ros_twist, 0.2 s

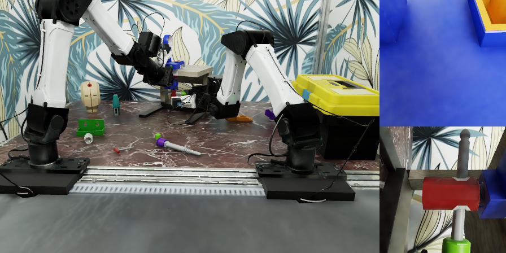R 508 -15 84, 79 61 1, -2 0 100, 29. L 459 53 141, 81 -34 -48, -39 -92 -1, 26. Camera -658 -73 354, 95 4 -32, 4 -100 0

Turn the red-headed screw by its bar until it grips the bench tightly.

right_twist: {linear: {x: -0.012, y: 0.005, z: -0.004}, angular: {x: 0.01, y: 0.01, z: -0.53}}
right_gripper: {position: 0.028}
left_twist: {linear: {x: 0.000, y: 0.000, z: 0.000}, angular: {x: 0.00, y: 0.00, z: 0.00}}
left_gripper: {position: 0.000}
